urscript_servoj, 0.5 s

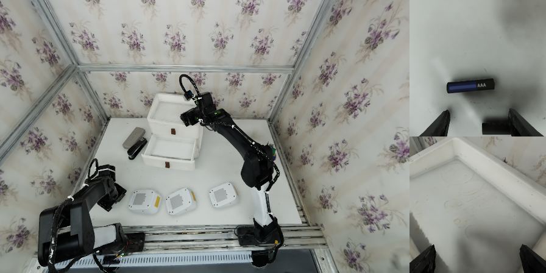R joints 28 122 118 -31 -4 -7, 517 -1 271, 70 46 -55, 59 -81 7, 89. L joints 12 74 29 -35 -9 -45, 189 371 14, 12 20 -97, 85 -53 0, 60. Camera -145 -16 882, 64 -7 -77, -6 -100 3
servoj([0.4844, 2.1354, 2.0600, -0.5359, -0.0639, -0.1265]) # right
rq_move(18) # right
servoj([0.2065, 1.3001, 0.5035, -0.6194, -0.1647, -0.7836]) # left
rq_move(94) # left

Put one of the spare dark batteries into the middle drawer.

servoj([0.4819, 2.1527, 2.0387, -0.5885, -0.0629, -0.1157]) # right
rq_move(15) # right
servoj([0.2830, 1.2930, 0.6333, -0.7267, -0.1621, -0.7605]) # left
rq_move(92) # left
